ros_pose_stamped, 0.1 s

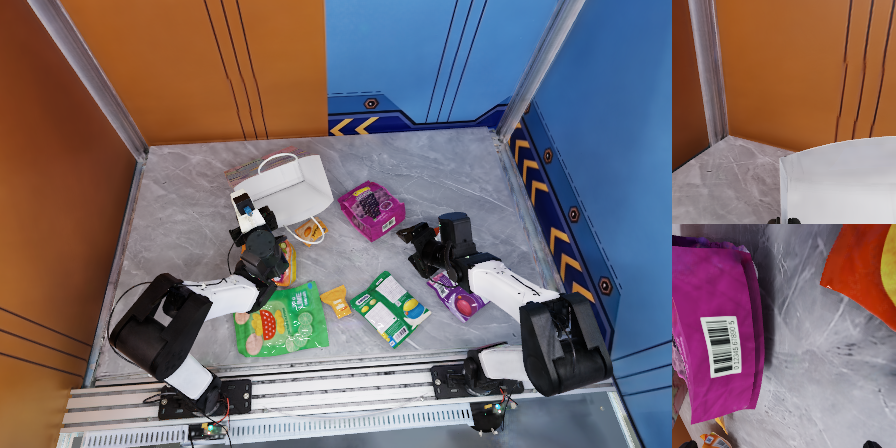R 319 -188 74, 57 44 -69, -56 -40 -72, 74. L 385 208 219, 90 43 5, 43 -90 1, 3. Camera -125 19 954, 51 -3 -86, -7 -100 -1
right_pose: {position: {x: 0.3188, y: -0.1878, z: 0.0736}, orientation: {x: -0.821, y: 0.414, z: -0.168, w: 0.356}}
right_gripper: {position: 0.0735}
left_pose: {position: {x: 0.3847, y: 0.2082, z: 0.2186}, orientation: {x: -0.671, y: -0.157, z: -0.707, w: 0.158}}
left_gripper: {position: 0.0027}

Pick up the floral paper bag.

right_pose: {position: {x: 0.3491, y: -0.1800, z: 0.0950}, orientation: {x: -0.777, y: 0.424, z: -0.219, w: 0.409}}
right_gripper: {position: 0.0687}
left_pose: {position: {x: 0.3847, y: 0.2082, z: 0.2185}, orientation: {x: -0.671, y: -0.158, z: -0.707, w: 0.158}}
left_gripper: {position: 0.0000}
